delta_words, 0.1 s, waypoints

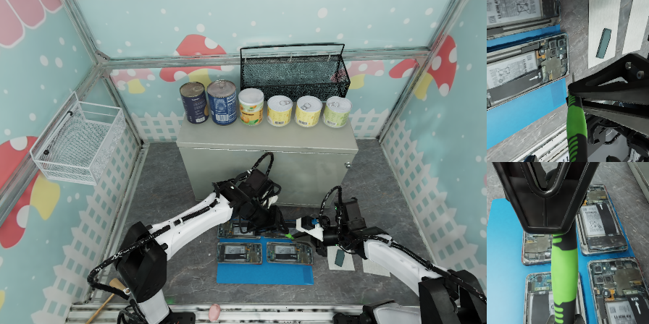R 148 796 320, -86 49 14, 15 0 99, 10. L 90 744 322, 63 76 -14, 76 -65 -11, 39. Camera 908, -2 78 62, 100 3 0

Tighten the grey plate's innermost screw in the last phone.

R right 1 tipaway 0 close 10 L right 18 down 15 away 5 tipaway 3 ccw 1 open 1
